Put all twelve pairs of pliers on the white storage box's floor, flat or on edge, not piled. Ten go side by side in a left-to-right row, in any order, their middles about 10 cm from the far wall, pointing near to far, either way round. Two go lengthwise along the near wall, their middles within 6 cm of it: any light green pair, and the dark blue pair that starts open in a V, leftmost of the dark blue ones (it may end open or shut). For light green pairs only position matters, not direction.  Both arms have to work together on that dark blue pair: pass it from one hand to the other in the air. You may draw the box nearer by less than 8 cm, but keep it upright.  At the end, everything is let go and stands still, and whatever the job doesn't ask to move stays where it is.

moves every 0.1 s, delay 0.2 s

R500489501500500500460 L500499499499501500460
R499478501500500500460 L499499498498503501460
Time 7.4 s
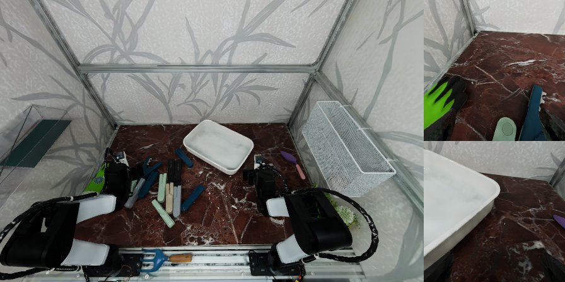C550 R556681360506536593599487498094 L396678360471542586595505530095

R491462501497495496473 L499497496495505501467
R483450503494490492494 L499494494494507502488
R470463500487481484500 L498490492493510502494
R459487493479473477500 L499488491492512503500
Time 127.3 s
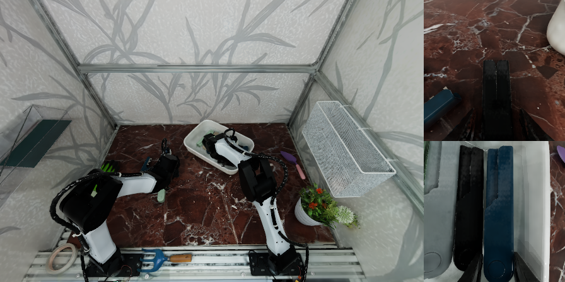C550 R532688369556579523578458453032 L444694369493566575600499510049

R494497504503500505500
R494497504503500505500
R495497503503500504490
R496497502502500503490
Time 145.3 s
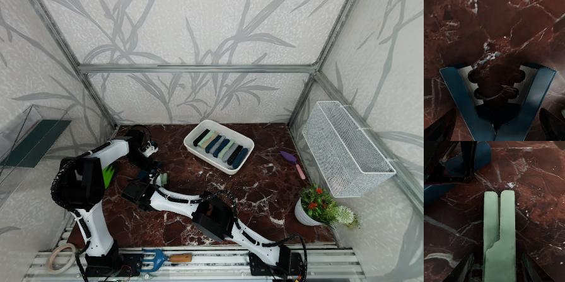C550 R440695337496577563600498510051 L415696366510599513589497455094

hold
hold
hold
hold
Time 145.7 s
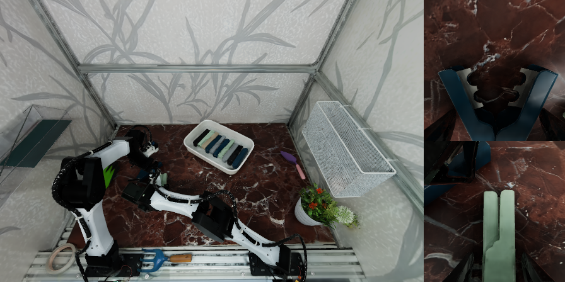C550 R440695337496577563600498510051 L415697366509599513590498456094

R500499500500500500473 L500500500500500500460
R499498500500500500473 L500499500500500500460
R499498500500500501486 L500499500500500500460
R500500500500500501495 L500500500500500500468
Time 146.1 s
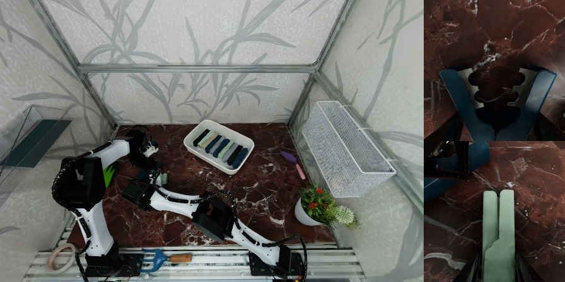C550 R440695337496577563600497510031 L415697366509599513590498456055

R500500500500500500495 L500500500500500500478
R500501500499500500495 L500500500500500500493
R499500499500500500505 L500500500500500500494
R499500500 L500500500500500500494
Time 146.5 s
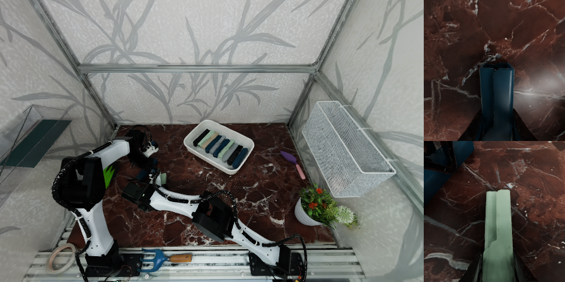C550 R440694337496577563600497510031 L415697366509599513590498456030

R499500499 L500500500500500500504
hold
R499491500
R499481501
R500463501499499501500 L500493500
R502451501 L500487501
R511440503495494500500 L499474500
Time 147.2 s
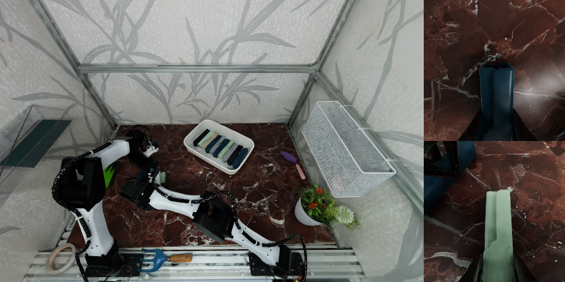C550 R439691337495577564600498509031 L415697366509599513590498456030

R517430506492490500500 L499462501
R532442522487483498500 L496452494503500499500
R540449538484478499500 L493445486504500499500
R546464548483474501500 L492441475506501498500
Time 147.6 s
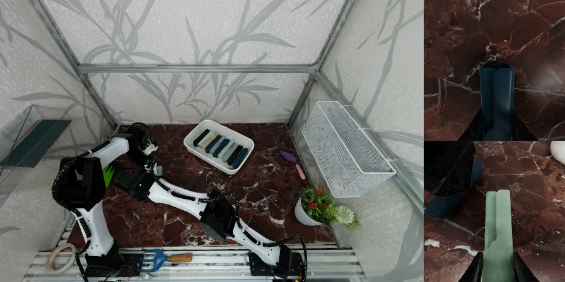C550 R440676339491579560599500514031 L415693367509599512590498456030

R544476550484471503500 L493442469509501498500
R539485545486467506500 L500453460510502496500
R533488539489465509500 L508465455511502495500
R531487537494463513500 L520476458512503493500
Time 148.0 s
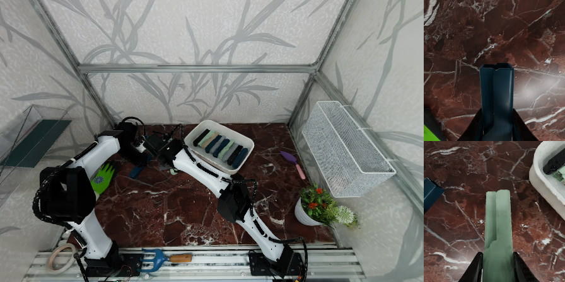C550 R458667359484588545596504527031 L414678361509598519590500456029

R530485538498463516500 L528481464514503492500
R531491538503464519500 L538485474516504491500
R531496539506464521500 L544488480516503491500
R522506532508467520500 L547489485515502491500
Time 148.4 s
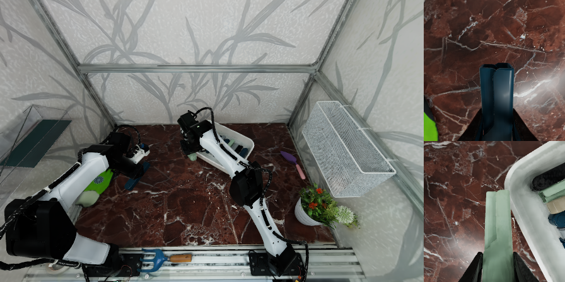C550 R477667378465589529584517551031 L419673343514596526588500453029

R513508526510469520500 L547490489514500491500
R501517516509474516500 L541489493512498492500
R493523507507478513500 L535489497510497493500
R487517501505483510500 L525488501509496494500
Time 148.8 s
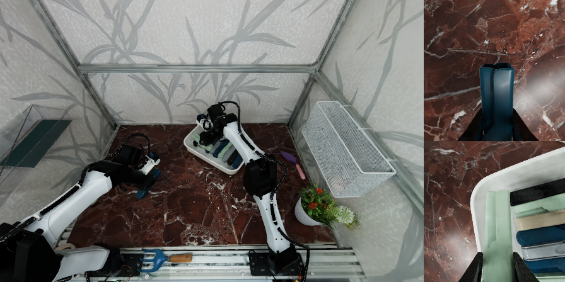C550 R491670390447581525569524568031 L435673335522592533585499448029

R486508499504487508500 L519488502508496495500
R487501499503491507500 L510488503507496496500
R489500498502493506500 L504488505507497497500
R490501498501494506500 L500489505506497497500
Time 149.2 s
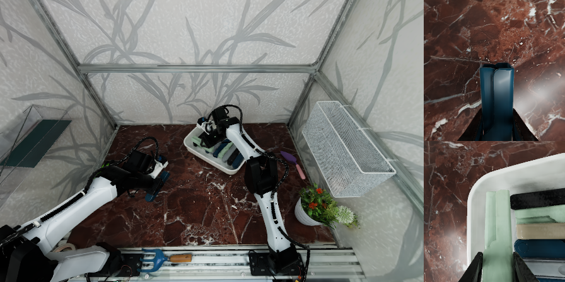C550 R489675391442579521561525575031 L442673333524590536586497449029

R490501498501494506500 L500490505506498498500
R492502497500495505500 L500490504506499498500
R495504497499497503500 L500490504506499498500
R497504498 L501491504505500498500
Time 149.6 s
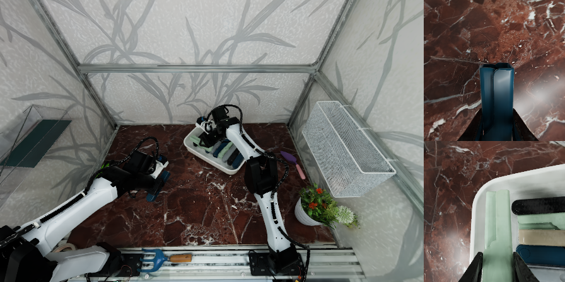C550 R487674391439576521558525577031 L442673333524590537587497450029

R499503499 L501494503503500499500
L501499502
hold
hold
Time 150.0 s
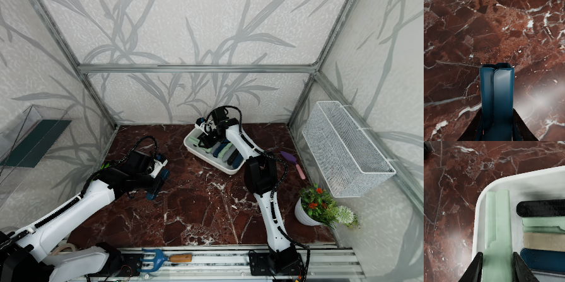C550 R486675390437575519556527579031 L443671334525588541587498451029

hold
hold
R500510502
R499518504
R498525504
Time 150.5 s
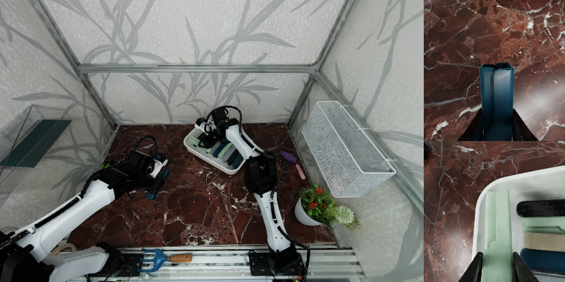C550 R486675390437575519556527579031 L443670335525587541587498451029

R498525505
R498517504
R499512505
R499509505
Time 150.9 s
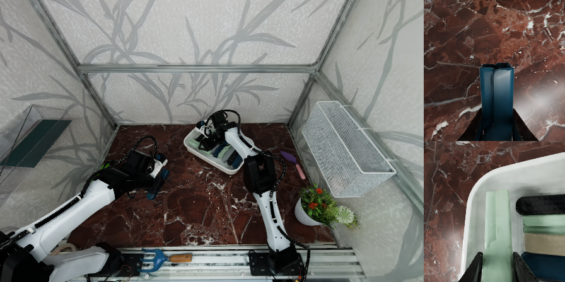C550 R486682391437576518556528578031 L443670335525587541587498451029

R499510504
R499512503
R500512502
R501511502
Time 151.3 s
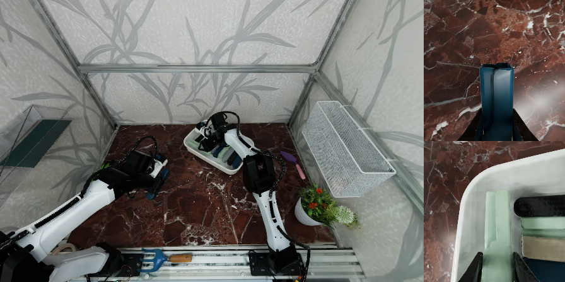C550 R486684392437575519555527579031 L443670335525587541587498450029

R501511502
R501510502
R501507502
R501506501
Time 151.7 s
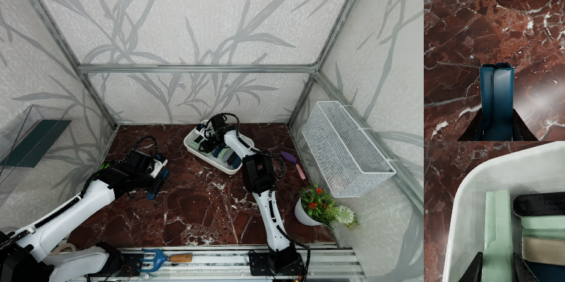C550 R486687392437575519556527579031 L443670335525587541587498450029

R500504501
R500504500
R500503500
R501503500
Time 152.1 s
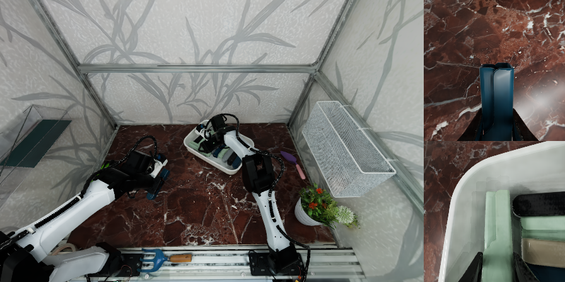C550 R485688392436575519555527579031 L443670335525587541587498450029

R501503500
R501503500
R501502500
hold
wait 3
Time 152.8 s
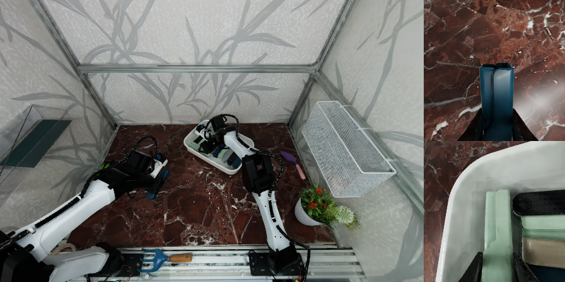C550 R485688392437575519556527579031 L443670335525588541587498450029

R500500501500500500516
R500500501500500500516
R500500501500500499510
hold
hold
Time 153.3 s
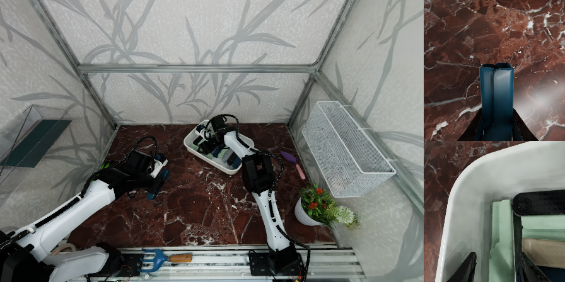C550 R485689392437575519556527579045 L443671335525588541587498450029

R500497501
R503487500 L504500504501496496500
R505478499 L508500508501492493500
R507462495 L517499514502484486500
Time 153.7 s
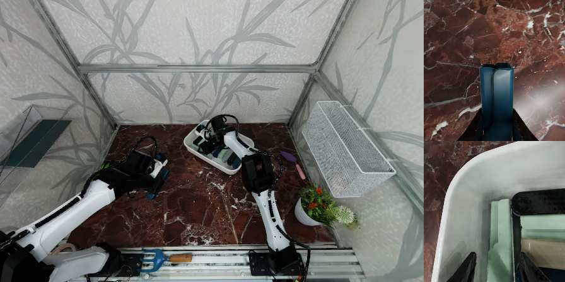C550 R486689392437575519556527578046 L443671335525588541587498451029

R509447492 L524496521504478480500
R510432481498501500500 L531493526505473472500
R511418471497501499500 L535490530505469467500
R510414456493502498500 L538485531504467462500
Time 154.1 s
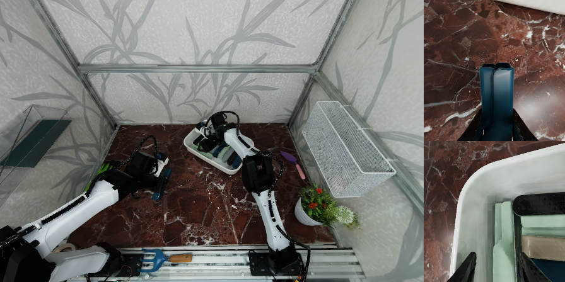C550 R486683391438576517556528578046 L447672336529585544592488463029

R509417444490503496500 L540482531503466459500
R511438429483504493500 L539478528502467457500
R509456419478504490500 L538475526501469455500
R511472413475504487500 L537473523499471454500
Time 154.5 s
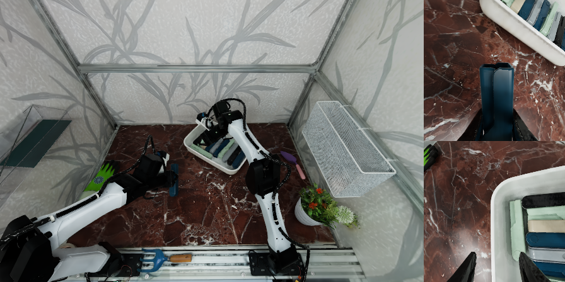C550 R489661383440578515559531575046 L458673342539575554591459491029

R514481412474504485500 L536471520498473452500
R518487419477504486500 L532471517497477455500
R519488427480503487500 L528471514497480459500
R518490443486503490500 L521472512498484466500
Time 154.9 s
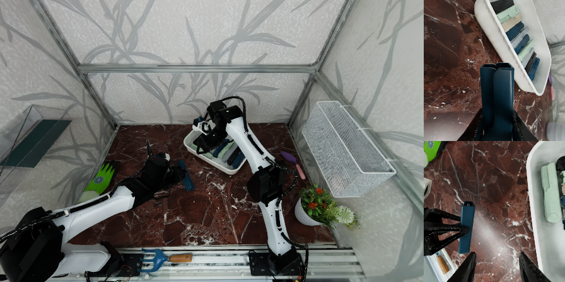C550 R490652357450587496564540565046 L470671345551558563564425519029

R515490455490503493500 L517475510499488472500
R512492470494502495500 L510480508500492480500
R509491481497501498500 L506484508502494487500
R506491488 L503487506503496492500
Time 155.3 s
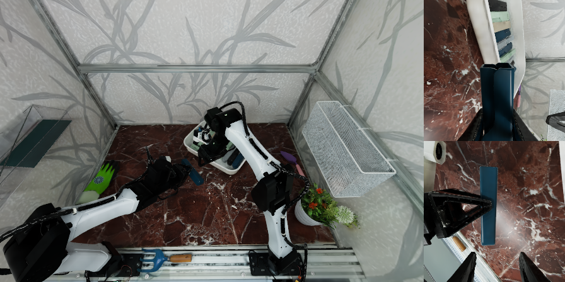C550 R493652345457589486569542559046 L475667347556549567541413529029

R505492489 L502489505503498495500
R505491489 L501491504503499496500
R505491489 L501492504503499497500
R504491491 L501492504503499498500
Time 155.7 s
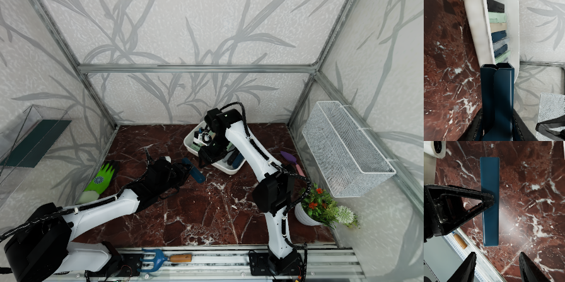C550 R493652343458590485569542558046 L476666347556546569534411530029

R503493494 L500495503
R501498497 L500497502
R500502498 L500498501
R500503500
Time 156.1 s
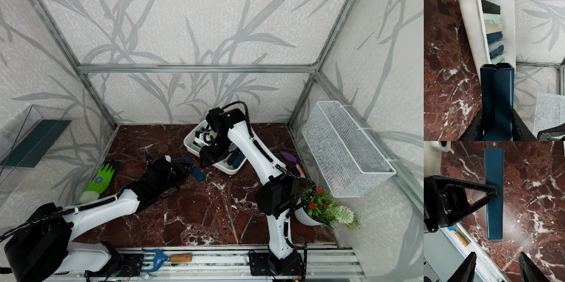C550 R494649341457589486569542558046 L476664348557543570532410529029

R499503500
hold
hold
hold
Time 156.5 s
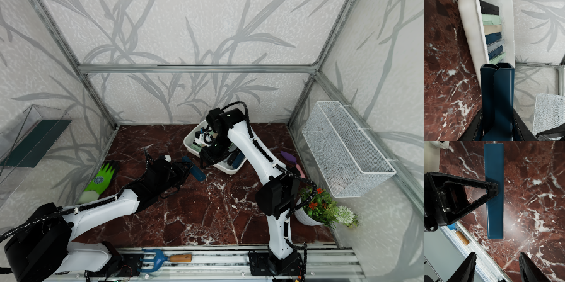C550 R495649341458590485570542558046 L476664348557542571532410528029

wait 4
R490508504
R483514506
R479518508500499499500
R483516509
R488515509
R491511508503501501500
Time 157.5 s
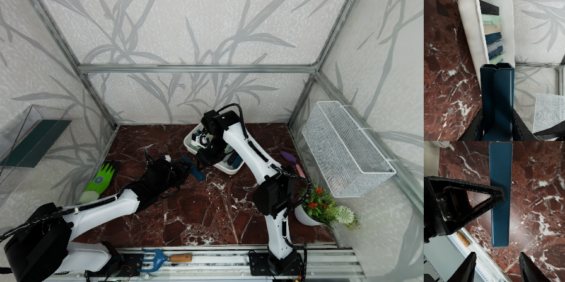C550 R490653340460590482569543558046 L476664348557542571532410528029

R492511506503501501500
R493511503
R494503504503501501500
R495500504504501502500
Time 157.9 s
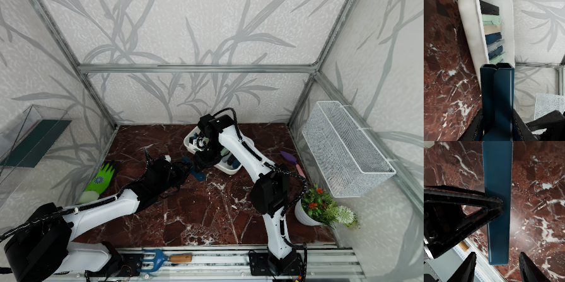C550 R488658340460590482570543558046 L476664348556542571532410528029

R496500504504501502500
R497502502503501501500
R496500502504500502500
R497496502504500502500
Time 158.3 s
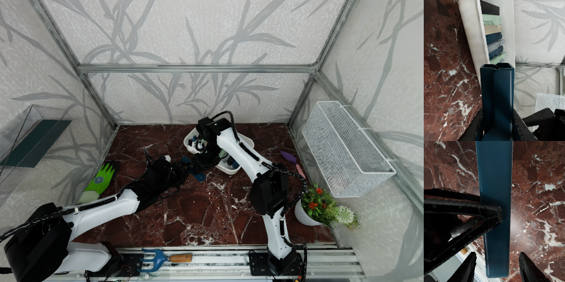C550 R487662340461590482570542557046 L476664348556543571532410529029

R498493503504500502500
R499490504504500502500
R499490503504500502500
R499490503504500502500
